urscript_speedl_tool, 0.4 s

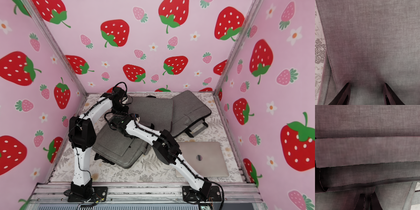R -154 822 425, 15 92 37, 98 -8 -19, 9. L -263 800 575, 6 96 26, 97 0 -24, 50. Camera 879, -2 78 63, 100 2 0

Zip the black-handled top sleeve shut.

speedl(in_tool([0.000, 0.001, 0.000, 0.00, 0.00, 0.00]), a=5) # right
rq_move(232) # right
speedl(in_tool([0.000, 0.000, 0.000, 0.00, 0.00, 0.00]), a=5) # left
rq_move(118) # left
